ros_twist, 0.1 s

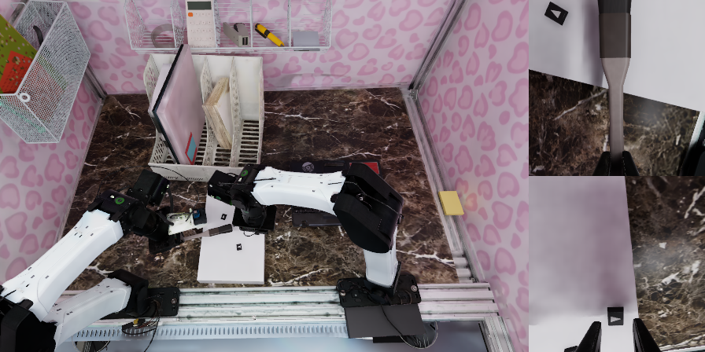R 168 -3 65, -1 -2 -100, -19 -98 2, 25. L 140 195 91, 4 -29 -96, -98 -20 2, 10. Camera -137 -27 875, 50 0 -87, -4 -100 -2

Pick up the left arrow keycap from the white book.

right_twist: {linear: {x: -0.001, y: 0.003, z: 0.000}, angular: {x: 0.00, y: 0.00, z: 0.00}}
right_gripper: {position: 0.026}
left_twist: {linear: {x: 0.000, y: 0.000, z: 0.000}, angular: {x: 0.00, y: 0.00, z: 0.00}}
left_gripper: {position: 0.000}
